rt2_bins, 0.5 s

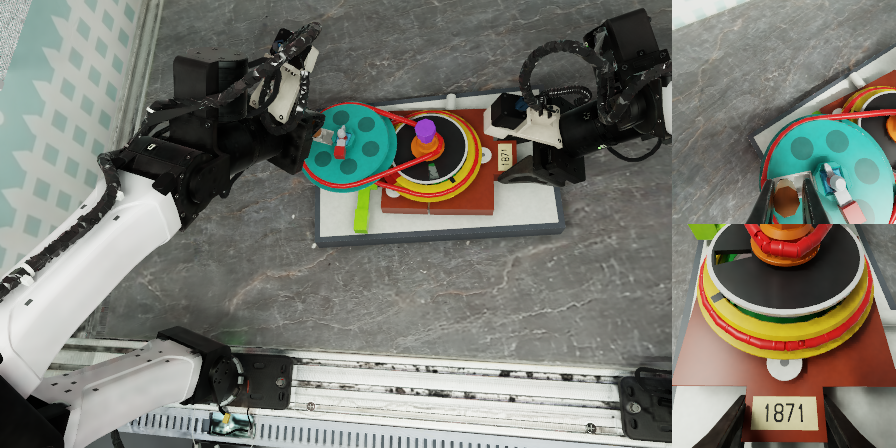R 311 -83 51, 0 73 -68, 100 -1 -1, 50. L 329 176 148, 62 -35 -71, -51 -86 -2, 16. Camera -1 3 712, 31 21 -93, 7 -98 -20

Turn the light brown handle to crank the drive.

0 128 128 128 128 128 128 230 129 121 121 126 138 125 255
